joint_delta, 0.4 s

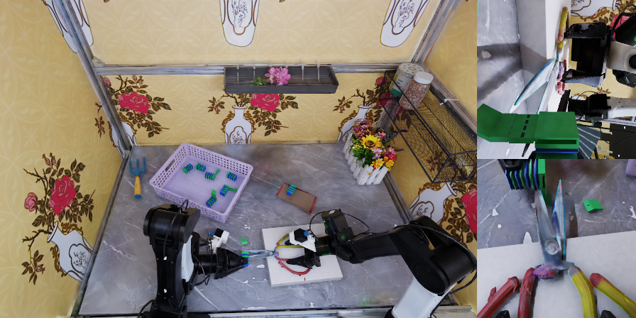R joints 29 101 31 20 -51 -42, 226 -38 41, 0 87 -49, 100 0 -1, 61. L joints -8 116 3 81 71 -59, 180 117 53, 13 -97 -18, 2 -18 98, 22. Camera -147 113 910, 67 3 -74, 4 -100 0

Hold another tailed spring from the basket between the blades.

R500500500500500500499 L466480508495454473495
